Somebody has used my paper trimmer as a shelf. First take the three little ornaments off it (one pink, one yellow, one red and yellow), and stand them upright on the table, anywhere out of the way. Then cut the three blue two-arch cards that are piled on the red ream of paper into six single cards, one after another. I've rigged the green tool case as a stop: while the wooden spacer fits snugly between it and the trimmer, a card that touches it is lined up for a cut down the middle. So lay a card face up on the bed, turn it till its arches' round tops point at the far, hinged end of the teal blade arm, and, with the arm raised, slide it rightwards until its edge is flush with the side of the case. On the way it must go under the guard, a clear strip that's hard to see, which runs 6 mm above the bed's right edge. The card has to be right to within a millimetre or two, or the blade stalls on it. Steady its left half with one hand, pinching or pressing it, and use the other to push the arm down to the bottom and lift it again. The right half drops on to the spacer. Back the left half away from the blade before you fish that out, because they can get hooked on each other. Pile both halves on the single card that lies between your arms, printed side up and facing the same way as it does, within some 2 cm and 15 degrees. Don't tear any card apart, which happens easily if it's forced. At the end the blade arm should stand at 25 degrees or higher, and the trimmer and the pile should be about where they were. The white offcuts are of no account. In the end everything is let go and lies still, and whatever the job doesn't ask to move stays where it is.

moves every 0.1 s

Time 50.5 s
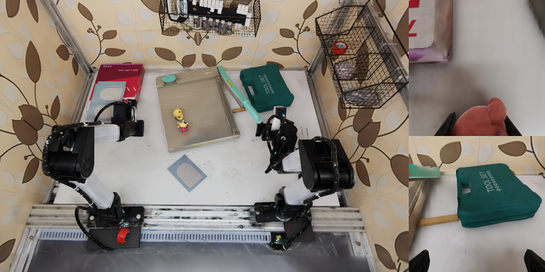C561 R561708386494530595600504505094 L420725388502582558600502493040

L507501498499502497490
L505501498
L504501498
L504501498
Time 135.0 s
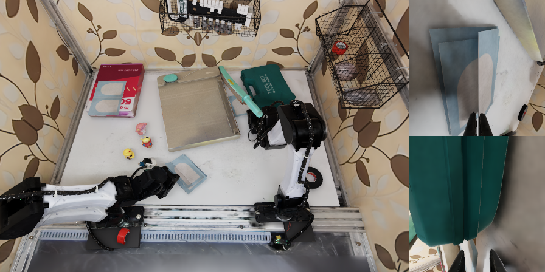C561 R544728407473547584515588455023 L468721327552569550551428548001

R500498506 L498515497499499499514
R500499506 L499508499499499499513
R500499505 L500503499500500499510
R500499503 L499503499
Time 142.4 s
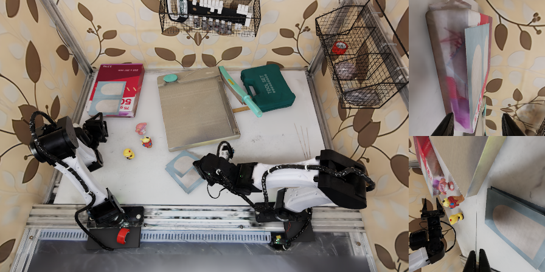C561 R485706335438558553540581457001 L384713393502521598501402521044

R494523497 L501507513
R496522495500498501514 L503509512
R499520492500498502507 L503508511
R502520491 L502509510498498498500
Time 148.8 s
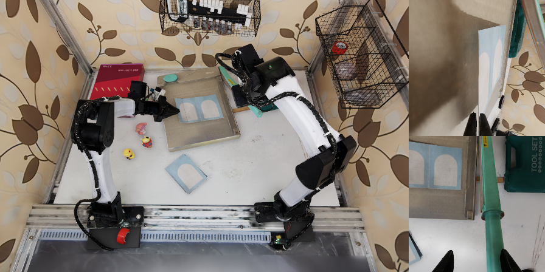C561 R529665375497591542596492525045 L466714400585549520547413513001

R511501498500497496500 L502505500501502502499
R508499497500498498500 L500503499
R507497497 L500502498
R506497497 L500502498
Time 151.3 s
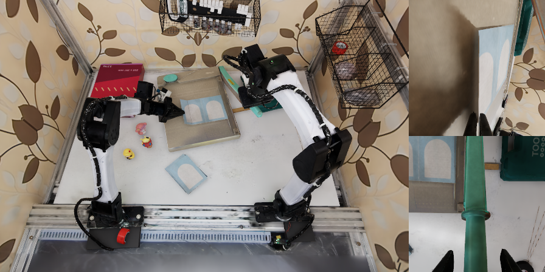C561 R536672377501595530597492524045 L472718400585550516549413511001

R497516505493499500500 L520499513502497501499
R497514504494499500500 L519498514502497501499
R497512504496499500500 L520498514502497501499
R497512504497499500500 L520497513502497501499
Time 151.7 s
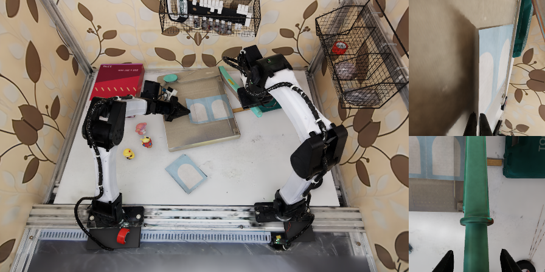C561 R535675377501596527597493524045 L478718401585550516549413510001

R498510504 L520497513502497501499
R498510504 L521498513502497501499
R497509504 L521497514502496501499
R497509504 L521498513502496501499
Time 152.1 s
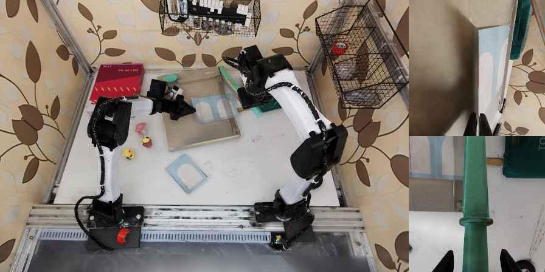C561 R536675377501596526597493524045 L484718403585550516549413510001

R497509504 L521498513502496501499
R497508503 L521498513502497501499
R498506502 L521498513502496501499
R499502501 L522498512502496501499
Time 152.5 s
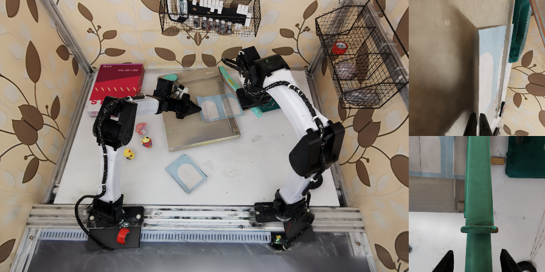C561 R535677378501597525597493525045 L490718404585550516549413510001

L521498512502496501499
L521498512502497501499
L515498511502497501499
L513498511501496501499
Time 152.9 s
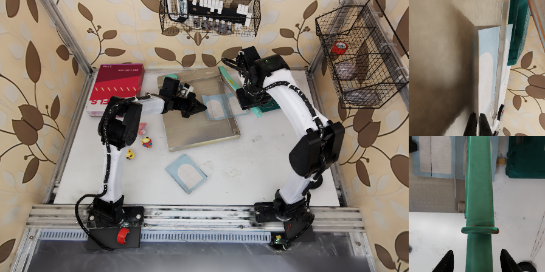C561 R535677378500597525597493525045 L496718406585550516549413510001

L512499510501496501499
L509498510501496501499
L509499509501497501499
L510499509501497501499
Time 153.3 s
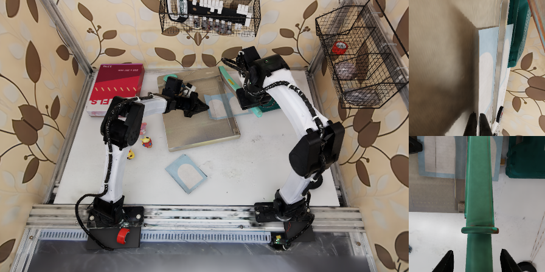C561 R535677378500597525597493525045 L498718407585550516549413510001

L509499509501497501499
L510499508501497501499
L510499508500497501499
L509499508500497501499
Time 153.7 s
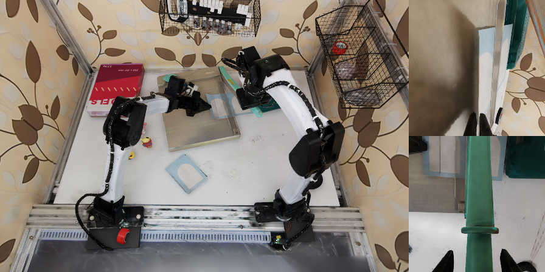C561 R535677378500597525597493525045 L501718407585550516549413510001

L507499507500497501499
L504500505501497501499
L502499505501497501499
L502499506501497501499
L502499505501497501499
L502499505501497501499
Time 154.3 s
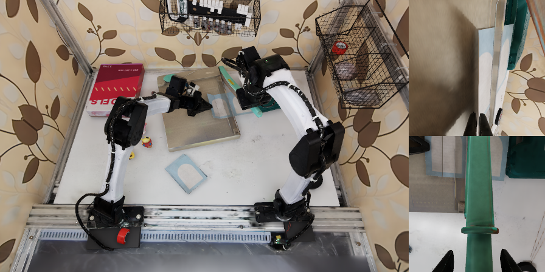C561 R535677378500597525597493525045 L502718408585550516549413510001

L502499505501497501499
L502499505
L501499504
L500499503
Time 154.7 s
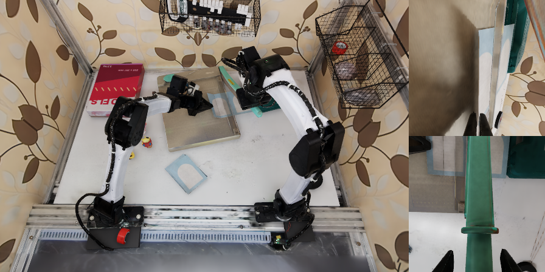C561 R535677378500597525597493525045 L502718408584551518549414512001

L500499502
hold
hold
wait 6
L500499501500502500499
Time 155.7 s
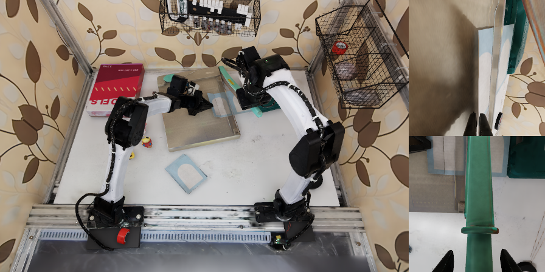C561 R535677378500597525597493525045 L502718409584551519549414511001

hold
hold
L499502496
L499502496
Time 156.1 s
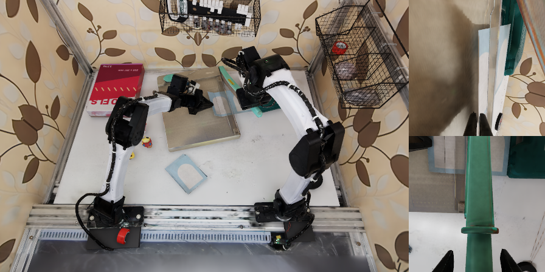C561 R535677378500597525597493525045 L503717410584550519549414510001

L499502496
L500501496
L500501497
L500500498
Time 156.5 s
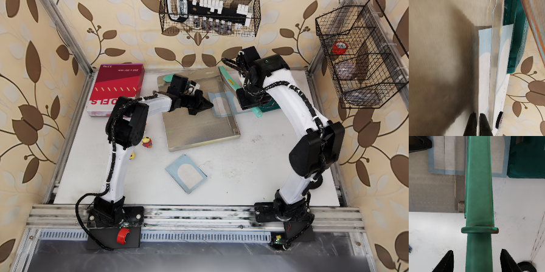C561 R535677378500597525597493525045 L503718409584551517550414510001

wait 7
L499500500
hold
hold
hold
hold
hold
hold
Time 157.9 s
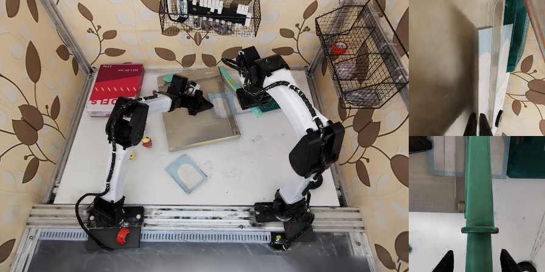C561 R535677378500597525597493525045 L503718409585551516550414510001

R500500500500500500460
R500500500500500500460
R500500500500500500476
R498500500500500501479
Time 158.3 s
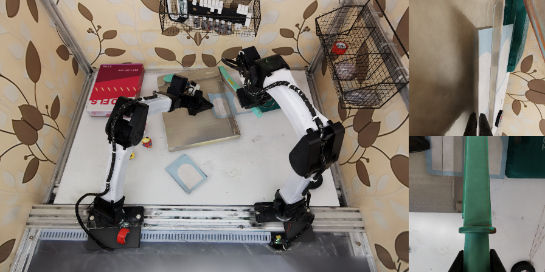C561 R535677378501597525597492525022 L503718409585550516549414510001

R498500500500500501479
R499500500500500501478
R500514494504500502490
R502527489508500502490
R502532488509500503490
R502535490511500503490
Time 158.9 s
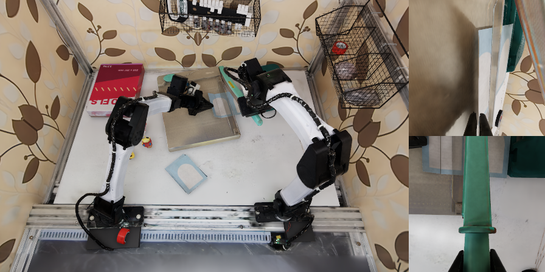C561 R536684375499595531597493524022 L503718409585550516549413510001

R502537490511501503490
R502535490510501502490
R502533492510500502490
R502533493510500502490
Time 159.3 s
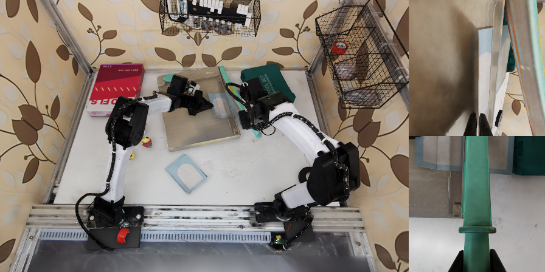C561 R537695371498591541597492523022 L503718409585550516549413510001

R502536493510500503490
R501535494510501503490
R501535495510500503490
R501539495509500502490
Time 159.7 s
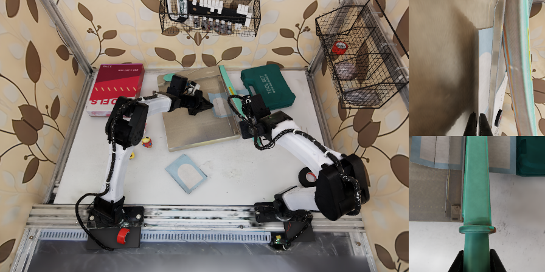C561 R537701369494586551597493523022 L503717408585550516549413509001

R501545495507500502490
R499550497506500501490 L499505501
R498549500507500501490 L499510501496497501499
R497553501507500501490 L498512501495497502499
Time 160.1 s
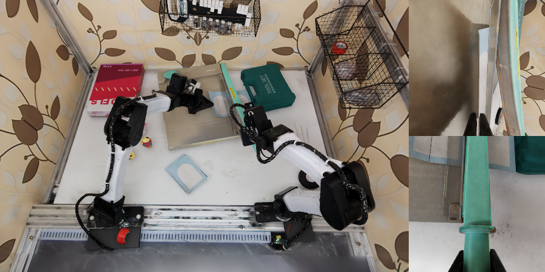C561 R538710368493582557597493522022 L502716408585550517549413508001

R498546501506499501490 L498511502495497501499
R499521501507501502490 L502501502
R499514501507501502490 L502500501
R499514501507501502490 L503500501
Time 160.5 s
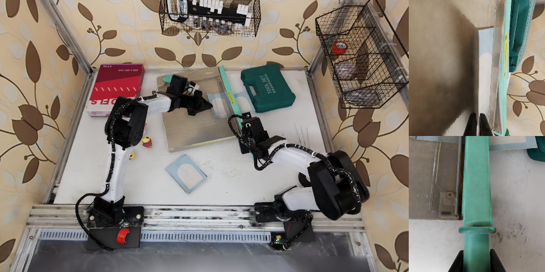C561 R538720367493580559597492522022 L502718408584552517550414511001

R499510502506501502490 L502499501
R499506502504501502490 L502499501
R499482503498501500490 L502499501
R499461505492501499490 L502499501
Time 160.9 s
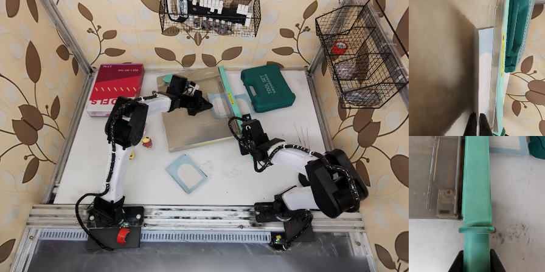C561 R538720367494581558597492522022 L502718409585551517550414511001

R498442508487501498490
R497431510487500498490
R496429514488499498490
R495432516487499498490
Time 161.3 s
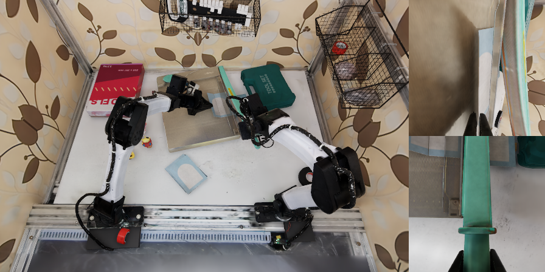C561 R537701369498591542597492523022 L502718409585550517549414511001

R494434520487500498490
R494435522487500498490
R494447520490500499490
R495457518493500500490
